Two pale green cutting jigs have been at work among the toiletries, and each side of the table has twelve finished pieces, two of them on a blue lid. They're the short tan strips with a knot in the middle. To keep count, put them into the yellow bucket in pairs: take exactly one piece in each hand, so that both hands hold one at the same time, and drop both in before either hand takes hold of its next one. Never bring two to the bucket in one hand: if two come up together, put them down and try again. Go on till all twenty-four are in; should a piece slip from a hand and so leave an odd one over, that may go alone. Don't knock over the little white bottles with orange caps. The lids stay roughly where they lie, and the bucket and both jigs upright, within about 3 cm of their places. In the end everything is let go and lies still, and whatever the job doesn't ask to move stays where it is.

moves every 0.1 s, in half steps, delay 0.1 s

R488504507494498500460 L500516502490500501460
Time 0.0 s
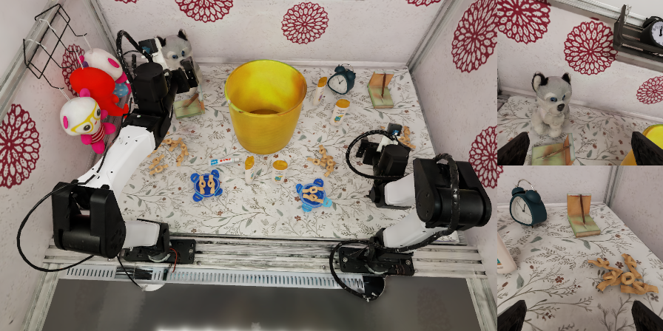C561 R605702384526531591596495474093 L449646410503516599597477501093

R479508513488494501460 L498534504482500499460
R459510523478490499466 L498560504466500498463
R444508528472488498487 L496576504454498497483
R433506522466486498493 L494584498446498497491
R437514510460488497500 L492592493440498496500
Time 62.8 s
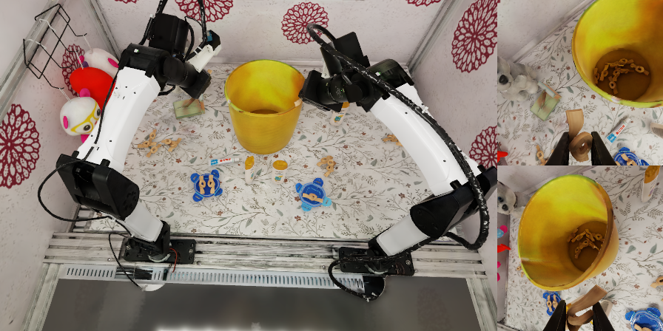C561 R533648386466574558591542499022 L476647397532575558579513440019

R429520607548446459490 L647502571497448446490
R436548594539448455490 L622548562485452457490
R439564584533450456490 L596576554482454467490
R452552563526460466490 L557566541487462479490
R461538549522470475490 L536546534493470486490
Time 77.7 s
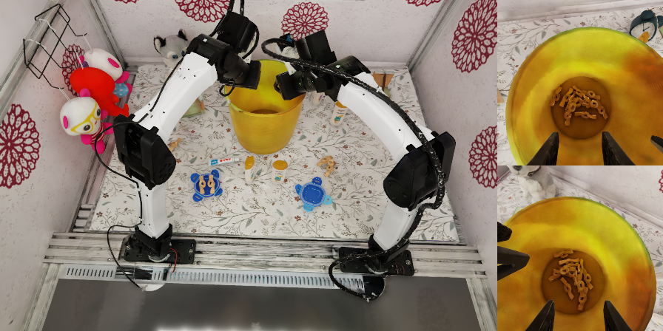C561 R523659403463571560586502551042 L501659406528581551594486470039

R494516524502506504500 L513508521506502500500
R495516520500506504500 L511508517
R499512514 L509506513
R501506508 L504500506
R502504504 L502496502
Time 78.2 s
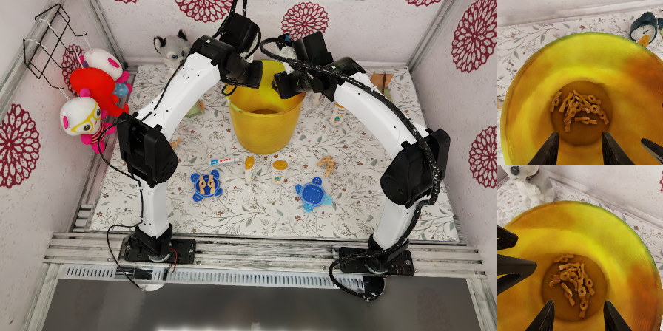C561 R522661405462570561587504549042 L502660409529580553594487469039

hold
R502504498
R502504498
hold
hold
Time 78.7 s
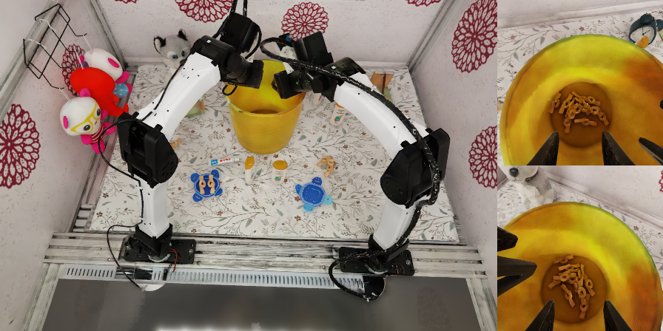C561 R522661406462569561587505549042 L503660409529580553594487469039

hold
R516480493504500498500 L480476499506500502500
R527458486506502500500 L460454501512502503500
R564432470506506498500 L414428501517504509500
R595404452508510498500 L370406500523504513500
R624418432500512494500 L333428494515504517500
R635450421489510489500 L325466483503508522500
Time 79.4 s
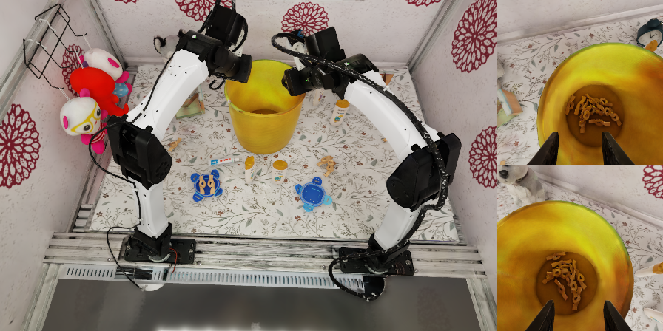C561 R535653403467569565590504542042 L487651412524576560595495468039

R625520416473506482500 L344534470484512527500
R609576417459502479500 L361586463470516528500
R587614416448498475500 L383618453458518527500
R575620417448494477500 L393622449455516523500
R559618418450492477500 L406622446457516517500
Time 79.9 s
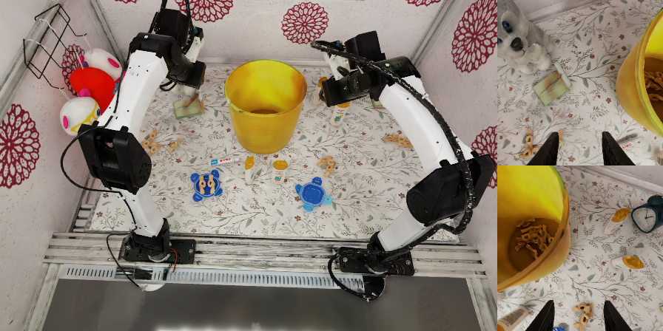C561 R559668390483587546594501534042 L455667407509589544593508465039

R549620419450490477500 L414634443453514515500
R535622422448488475500 L422646439449514513500
R529630426446486475500 L428650438447512513500
R522630429448484475500 L438642436449510511500
R516622429450484477500 L444630435452510509500
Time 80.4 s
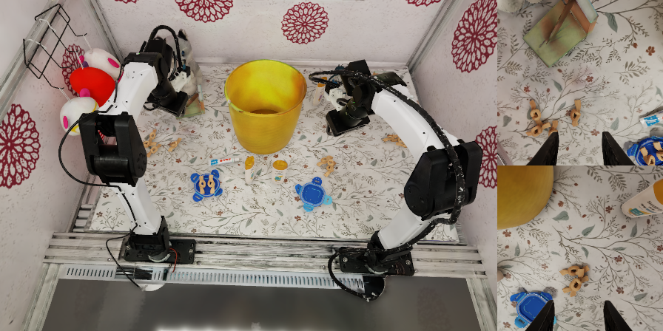C561 R565692379492598517593501537042 L441693399503599517591504459039

R508582443463484482500 L457594449464508506500
R503552458473486486500 L467564460474506504500
R498522470485488491500 L483532477486502501500
R497506476490490495500 L491514483492500501500
R497500478492492497500 L495508484492500499500
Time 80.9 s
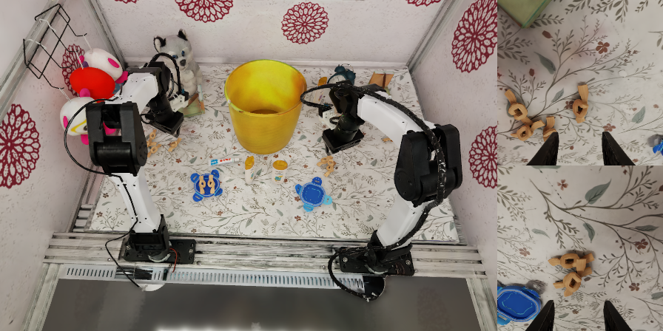C561 R567704374499600503592500540042 L435705394499600503589502455039

R497498480492492497500 L495508482492498499500
R497498480492492497500 L495508480492498499500
R497500480492492497500 L495508480492498499500
R499498482494492496500 L497506482492498499500
R499498488496496498500 L497504486494498498500
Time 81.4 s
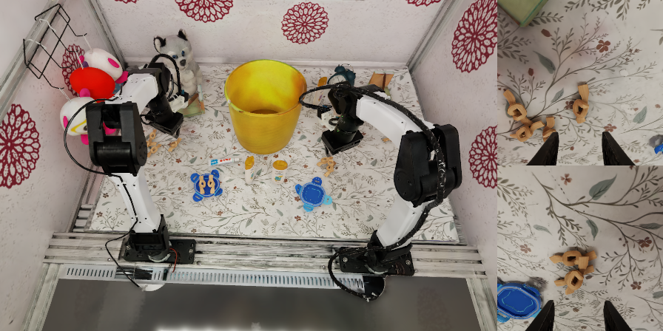C561 R567704372500600501591500542042 L435706393499600502589502455039

R501498492 L499502490
R502498496 L499502492
L502502494
L502502496
hold
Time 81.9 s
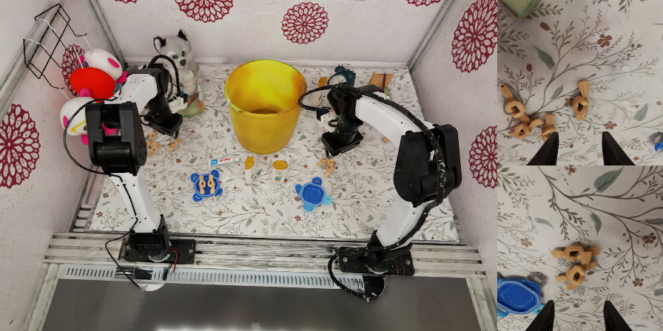C561 R567704371500600499590500543042 L434706392499600500589501455039

hold
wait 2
R498520500500498500500 L500522500
R498540498500496500500 L500544500
R496552500 L500556502
R494554506 L501554512
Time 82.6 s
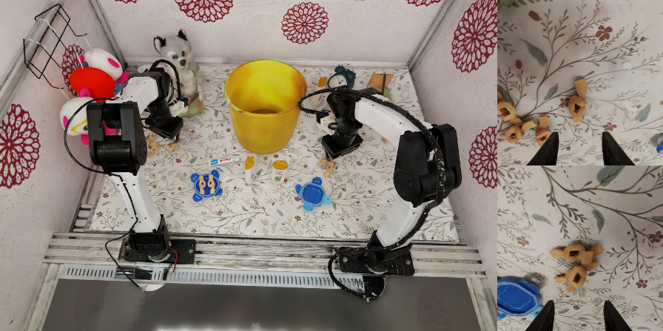C561 R567709369501600498590500544042 L435713389499600495589499455039

R493548514 L501540520508500499500
R495546514 L500532524510500499500
R495540514 L499528522510500499500
R495536512 L499526518508500499500
R495526512 L501518516506500500500
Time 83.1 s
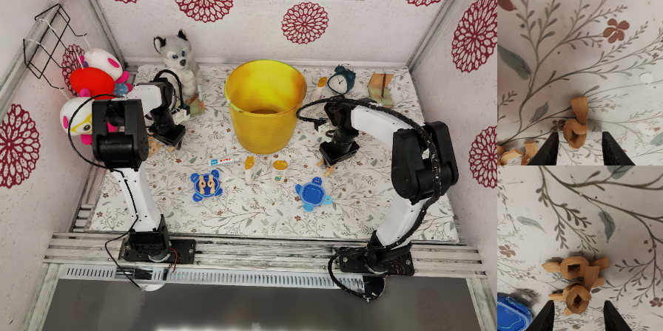C561 R567715369501600498590500544042 L434719390499600496589499455039

R497518510 L501508516506500500500
R497512508 L501502514506500500500
R498510506 L501502512
R498510504 L501502512
R498510502 L501502512
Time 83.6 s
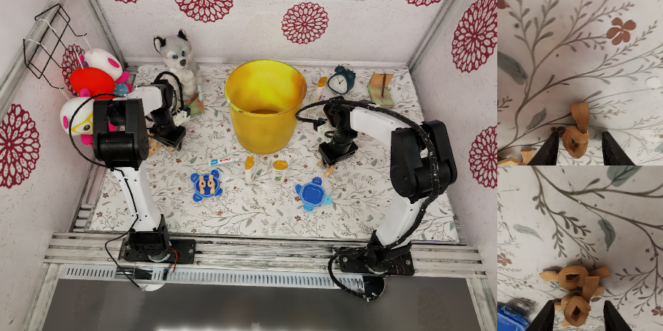C561 R567716370500600500590500544042 L434720390499600496589499455039

R498510502500500500470 L501502512506502500472
R498506502500500500470 L501502512506500500472
R498502502500500500484 L503502510504502500484
R500500502500500500491 L502502504502502500493
R500500502500500500491 L502502504502502500493
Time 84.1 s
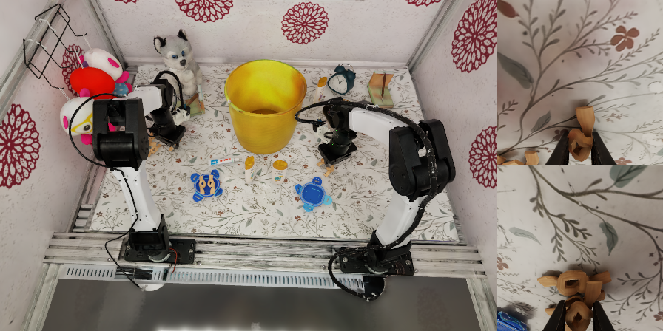C561 R567717370500600499590500544022 L434720391499600498589500455019

R500498502500500500491 L502502504502502500493
R500480502 L502482504
R500460502 L502462504
R500424502 L502426504
R500394500 L502390506
R502380496 L502368506
R503376488 L502362498
R507410482 L501396488
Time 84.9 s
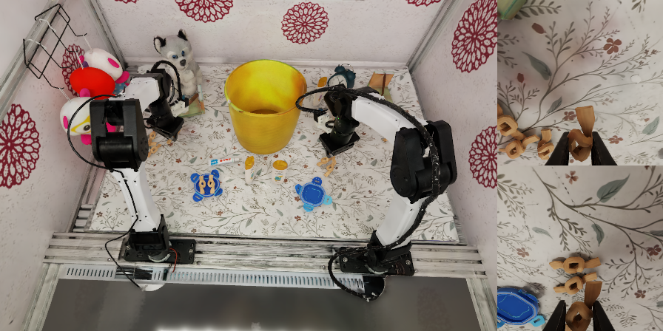C561 R566701374500600501590500544022 L434705394500600500589501455019

R507446478 L501432482
R509472477 L501460480
R507478484 L501466486
R503478492 L502466494
R504478494 L502468498
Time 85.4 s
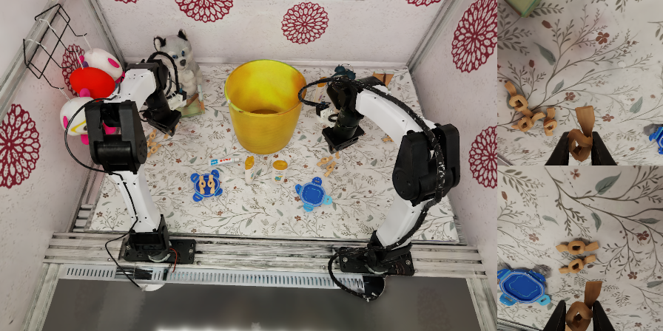C561 R566699371501600497590500545022 L434703392500600497589499455019

R502478498 L500468500
R502480500 L500474502
R500488502 L500484502
hold
hold
